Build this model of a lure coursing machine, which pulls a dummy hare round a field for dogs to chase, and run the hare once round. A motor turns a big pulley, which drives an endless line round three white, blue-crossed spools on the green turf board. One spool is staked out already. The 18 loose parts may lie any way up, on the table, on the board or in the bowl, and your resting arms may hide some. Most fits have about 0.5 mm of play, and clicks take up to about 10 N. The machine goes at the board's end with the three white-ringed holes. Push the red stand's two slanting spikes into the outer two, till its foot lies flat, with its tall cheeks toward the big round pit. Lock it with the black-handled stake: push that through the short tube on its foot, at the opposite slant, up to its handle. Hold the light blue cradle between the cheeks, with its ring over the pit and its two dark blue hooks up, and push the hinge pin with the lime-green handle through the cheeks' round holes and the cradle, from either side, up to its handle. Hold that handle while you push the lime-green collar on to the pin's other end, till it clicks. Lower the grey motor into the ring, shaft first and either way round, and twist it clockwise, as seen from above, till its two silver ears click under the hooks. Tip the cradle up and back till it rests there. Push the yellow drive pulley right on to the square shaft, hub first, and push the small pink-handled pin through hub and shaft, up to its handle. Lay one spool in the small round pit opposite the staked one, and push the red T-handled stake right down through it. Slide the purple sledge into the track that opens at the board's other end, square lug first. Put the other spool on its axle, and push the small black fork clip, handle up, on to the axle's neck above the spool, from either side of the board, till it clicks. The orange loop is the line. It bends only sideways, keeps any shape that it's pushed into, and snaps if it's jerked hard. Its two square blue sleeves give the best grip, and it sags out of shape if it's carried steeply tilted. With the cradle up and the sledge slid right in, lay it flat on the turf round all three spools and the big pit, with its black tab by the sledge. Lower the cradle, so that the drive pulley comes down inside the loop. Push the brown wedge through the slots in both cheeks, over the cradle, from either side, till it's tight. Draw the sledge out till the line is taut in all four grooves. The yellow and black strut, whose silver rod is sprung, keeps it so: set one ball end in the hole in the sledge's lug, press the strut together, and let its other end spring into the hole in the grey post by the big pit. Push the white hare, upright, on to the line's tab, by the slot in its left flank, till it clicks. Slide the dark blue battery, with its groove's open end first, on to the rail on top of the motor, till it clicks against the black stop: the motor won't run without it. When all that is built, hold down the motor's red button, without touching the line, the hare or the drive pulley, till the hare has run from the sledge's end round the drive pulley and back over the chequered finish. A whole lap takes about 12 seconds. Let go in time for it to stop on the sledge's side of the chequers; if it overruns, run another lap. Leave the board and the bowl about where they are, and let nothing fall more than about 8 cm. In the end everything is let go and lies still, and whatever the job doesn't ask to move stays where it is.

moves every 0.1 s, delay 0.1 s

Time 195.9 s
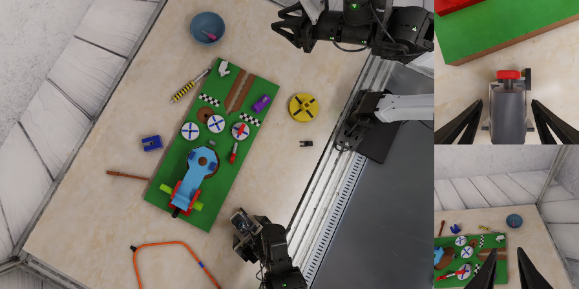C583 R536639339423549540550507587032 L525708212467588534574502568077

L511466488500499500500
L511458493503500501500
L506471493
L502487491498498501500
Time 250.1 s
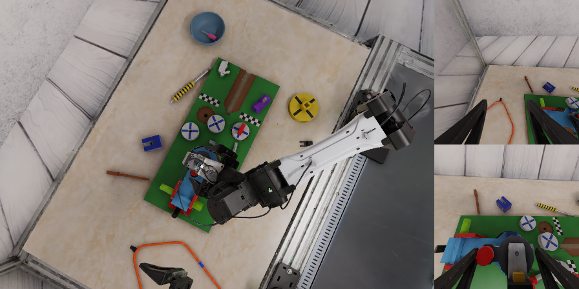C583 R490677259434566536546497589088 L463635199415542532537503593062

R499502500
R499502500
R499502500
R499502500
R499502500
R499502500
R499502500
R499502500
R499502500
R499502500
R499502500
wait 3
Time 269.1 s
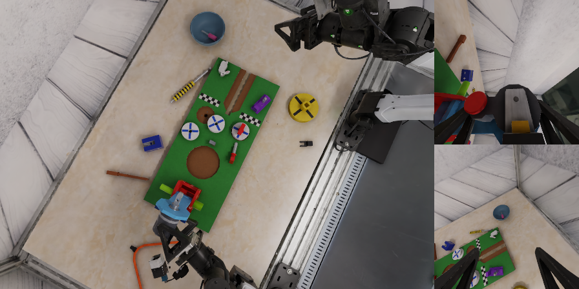C583 R545646344440560554577524559088 L471667224432492573494401484089

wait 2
R506511491495498496500 L508508492498501497500
R512522482491497492500 L516517483496501494500
R514525479490497491500 L518518481495501494500
R517527475488497490464 L520503477496500498500
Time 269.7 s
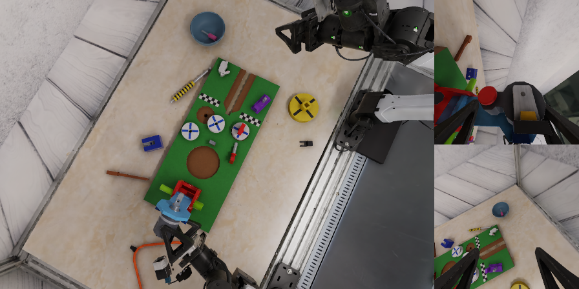C583 R547649342442564551578523559088 L473669221432495573492401486089

R518528473488496490464 L522492476496499501500
R519529472487496490481 L524481473496498504500
R516525476489497491500 L518481479497498505500
R518526473488497490500 L514489481490497501500
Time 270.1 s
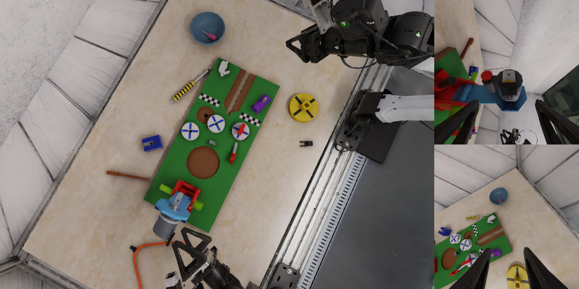C583 R552656336447573543578522558053 L480664213431493572495401486089

R520529470487497488500 L511500481483496496500
R521530470488497488500 L511500481481495495500
R524532468488498487500 L506497483478495495500
R525533467487499486500 L502502485475494492500
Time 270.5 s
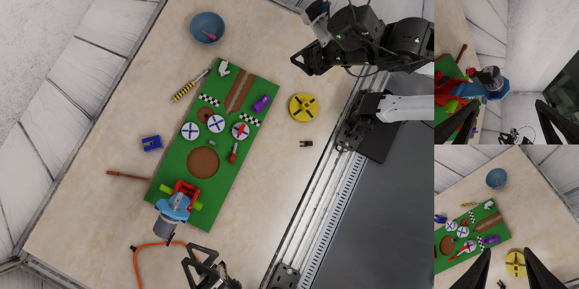C583 R556663328453582534578520559053 L486655207428494570502400493089

R524530469488499486500 L500507486476494491500
R525531470489500485500 L499500486477494494500
R525533469489500485500 L496494487476494496500
R524532471491500485500 L494488488479495498500
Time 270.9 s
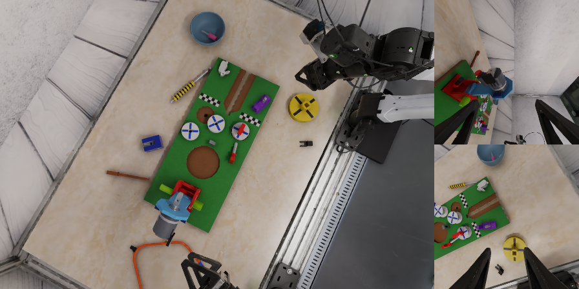C583 R562671319463590525579516559053 L486654204426512566496401514089

R525534473492500485500 L489481490479495500500
R524535474493500484500 L485481493479496500500
R522533478494500486500 L485482494481496501500
R520530483495501487500 L481477497481497502500
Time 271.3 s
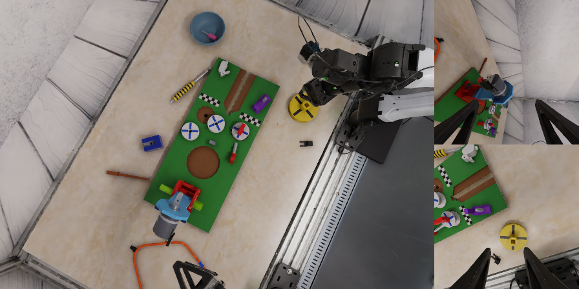C583 R567681311474595517579510560053 L482648203424526560493406532089

R518527487497501489500 L480475499482498502500
R516524489497501490500 L479474500484499502500
R513521491498501491500 L481477501487499503500
R510516494499501493500 L485483500489499502500
